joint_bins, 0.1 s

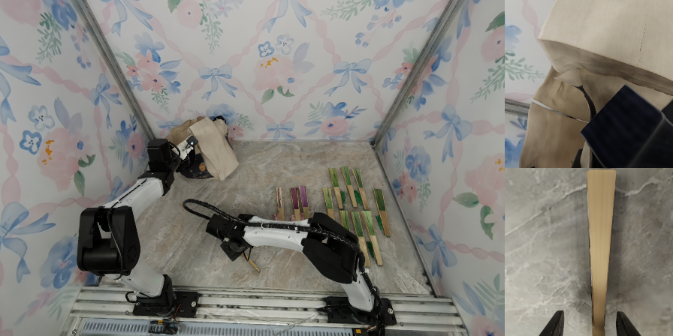R joints 68 120 86 -44 6 23, 182 91 33, 17 15 -98, 70 -72 1, 40. L joints 3 94 61 11 -2 53, 500 328 215, 92 6 -39, -27 -62 -74, 6. Camera -94 2 850, 62 4 -78, 3 -100 -3

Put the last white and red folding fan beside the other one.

128 128 128 128 128 128 110 128 128 128 128 128 128 0
